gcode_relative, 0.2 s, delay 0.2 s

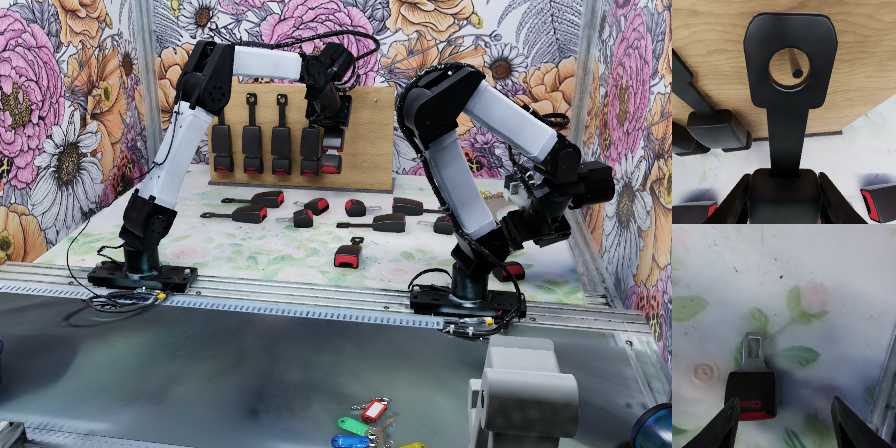R 148 -411 66, 55 16 -82, 42 -90 11, 67. L 503 18 199, 75 -6 -66, -7 -100 0, 47. Camera -1079 -254 595, 91 16 -38, 17 -99 0

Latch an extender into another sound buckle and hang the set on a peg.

T1 G91 G1 X-0.3 Y-0.1 Z0.3 A0.2 B-0.2 C0.0 S68.4
T2 G91 G1 X0.0 Y-0.1 Z-0.4 A0.0 B0.0 C0.0 S2.0
